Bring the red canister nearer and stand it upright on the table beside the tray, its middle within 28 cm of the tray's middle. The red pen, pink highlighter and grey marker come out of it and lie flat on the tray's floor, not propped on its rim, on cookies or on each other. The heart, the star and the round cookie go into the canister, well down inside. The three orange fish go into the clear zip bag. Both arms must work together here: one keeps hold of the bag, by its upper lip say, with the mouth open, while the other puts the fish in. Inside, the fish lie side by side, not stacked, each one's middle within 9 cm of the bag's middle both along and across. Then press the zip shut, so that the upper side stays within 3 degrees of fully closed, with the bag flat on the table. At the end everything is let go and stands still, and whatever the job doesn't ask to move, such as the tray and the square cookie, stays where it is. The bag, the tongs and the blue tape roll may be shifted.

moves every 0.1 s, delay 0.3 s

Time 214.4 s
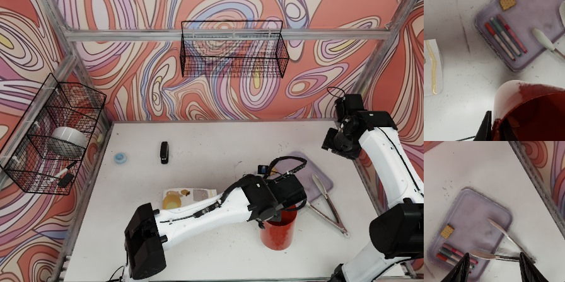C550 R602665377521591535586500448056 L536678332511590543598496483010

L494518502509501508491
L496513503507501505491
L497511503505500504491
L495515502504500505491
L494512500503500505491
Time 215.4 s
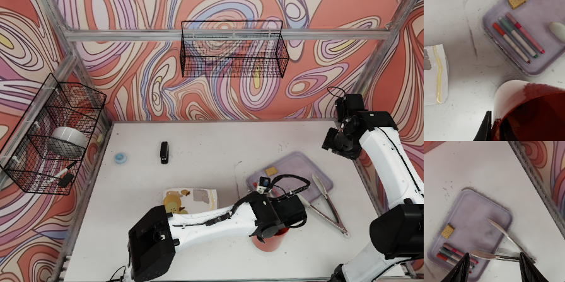C550 R602665377521591535586500448056 L534689333505585553598505482010

L494508498501501505491
L494507498501501506491
L493507498501501506491
L493507498501501506491
L493507498501501506491
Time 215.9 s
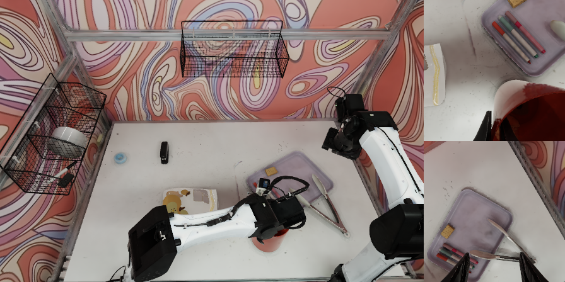C550 R602665377521591535586500448056 L535690333506585553598504482010

L493507498500500505491
L495506499500500504491
L496504499
L498501500
hold
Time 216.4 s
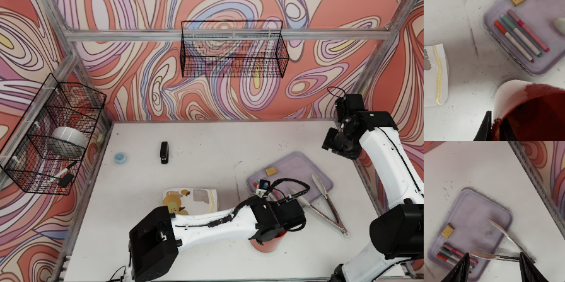C550 R602665377521591535586500448056 L533691333503584554598508482010

hold
hold
L499501500500500501518
L499501500500500501518
L500501500500500500515
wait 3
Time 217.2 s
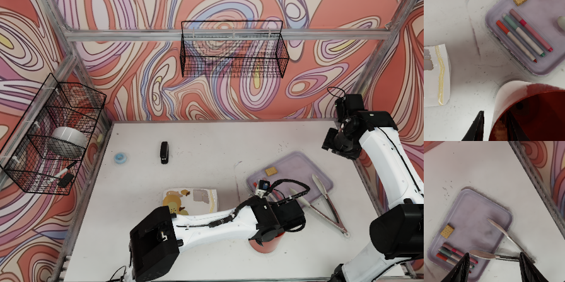C550 R602665377521591535586500448056 L533691333502584555598509482027

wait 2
L500486494
L499471489
L500456485
L501447484
L486449492
L471453499
L458465509499499499500
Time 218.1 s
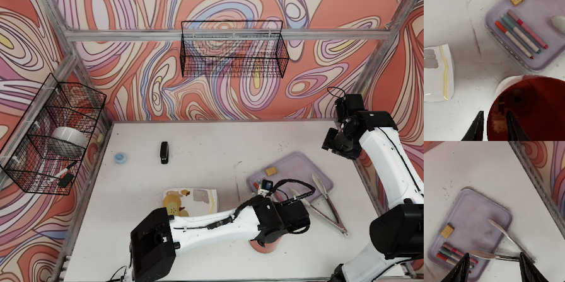C550 R602665377521591535586500448056 L534683329503584554597510480027

L455469517499499497500
L453478522499500496500
L470485514499502497500
L474489512499503496500
L475489513499504495500
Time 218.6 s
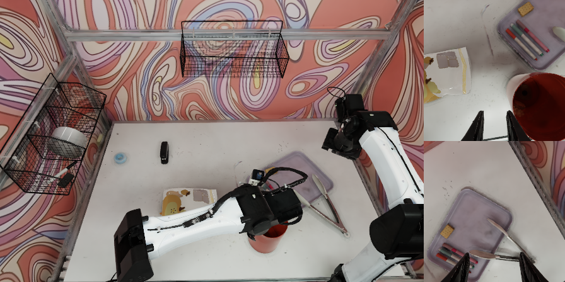C550 R602665377521591535586500448056 L520672333500584554598511482027

L467488517499504494500
L476484515500503493500
L478484512501504493500
L476487510500505494500
L467489511500504494500
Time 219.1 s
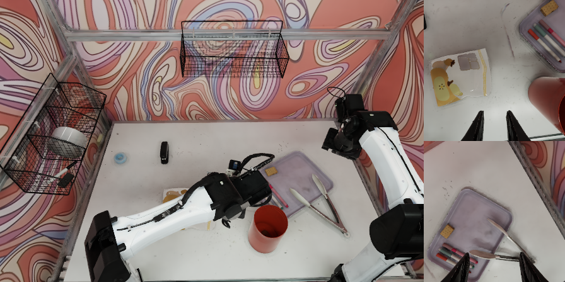C550 R602665377521591535586500448056 L506672339499586551598512482027

L475487510501503494500
L477486507501504493500
L475488507501505493500
L466491508501505493500
L462489507502505493500
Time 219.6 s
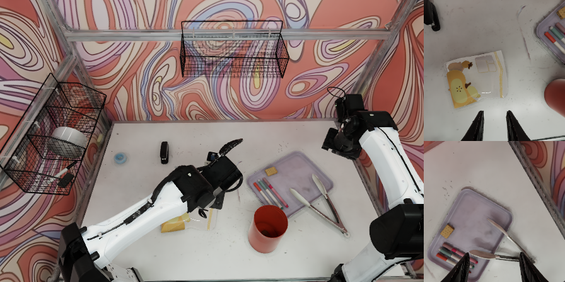C550 R602665377521591535586500448056 L494670342502586550597510480027

L468488504502506493500
L476489503502506494500
L486490502502506494500
L490491502502506494500
L491491502503505494500
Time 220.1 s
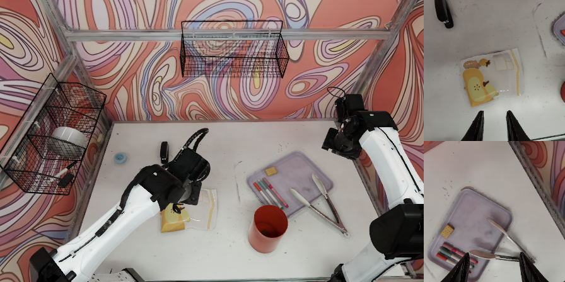C550 R602665377521591535586500448056 L477670344504587548598507480027

L491490502503504494500
L493490502504504495500
L496490503504504495500
L496491502504503495500
L496490503504503495500
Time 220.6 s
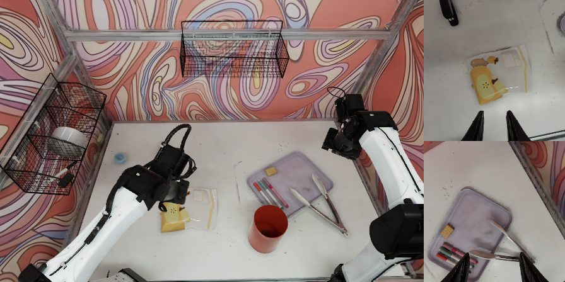C550 R602665377521591535586500448056 L470670344506588547597506477027

L496489503504502495500
L497489503504502495500
L500490502504502495500
L502490501504502495500
L504490501504502495500
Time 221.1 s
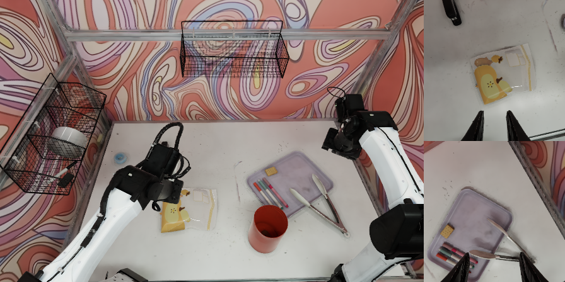C550 R602665377521591535586500448056 L467670345507588546597505476027

L504490502504502495500
L503490502504501495500
L503490502504501495500
L503491502504501496500
L503494502503501497500
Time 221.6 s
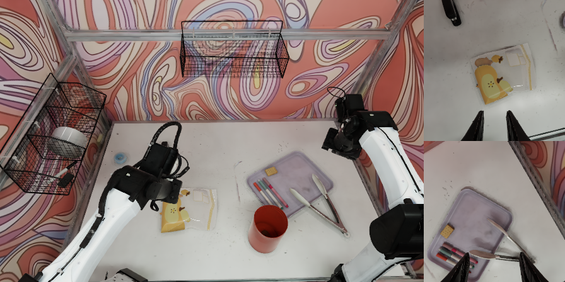C550 R602665377521591535586500448056 L467670344508588546597504475027

L502497503
L501499502
hold
hold
hold
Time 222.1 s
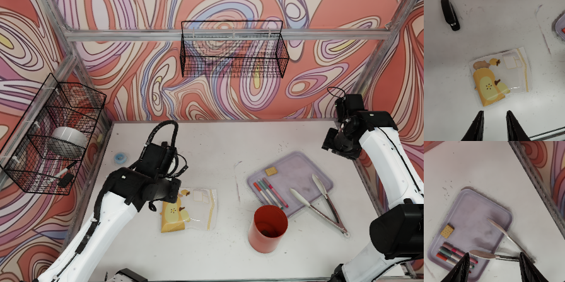C550 R602665377521591535586500448056 L467668345511586549597502474027

hold
hold
hold
hold
hold
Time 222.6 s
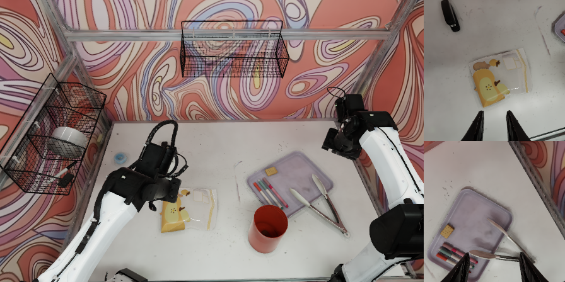C550 R602665377521591535586500448056 L467667345512586549597502474027

hold
hold
hold
hold
hold
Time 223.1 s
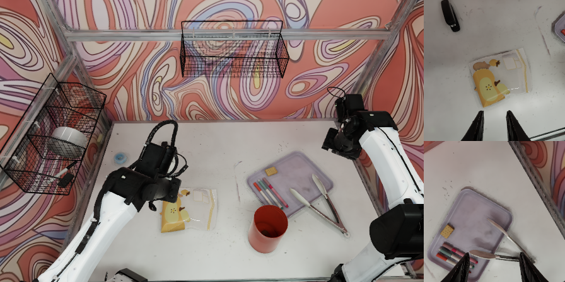C550 R602665377521591535586500448056 L467667345512586549597502474027

hold
hold
hold
hold
hold
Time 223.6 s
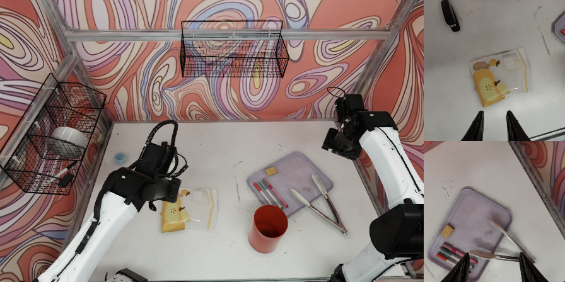C550 R602665377521591535586500448056 L467667345512586549597502474027

done
